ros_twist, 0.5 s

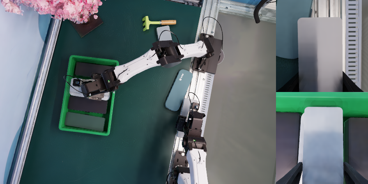R 503 -6 54, 50 5 -87, 10 -99 0, 76. L 17 43 50, 0 -42 -91, -100 -1 1, 68. Camera 250 88 1191, 3 -10 -99, -98 -22 0

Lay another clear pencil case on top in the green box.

right_twist: {linear: {x: -0.008, y: -0.008, z: 0.067}, angular: {x: 0.01, y: 0.00, z: -0.08}}
right_gripper: {position: 0.075}
left_twist: {linear: {x: 0.115, y: 0.006, z: 0.023}, angular: {x: -0.01, y: 0.00, z: 0.48}}
left_gripper: {position: 0.057}
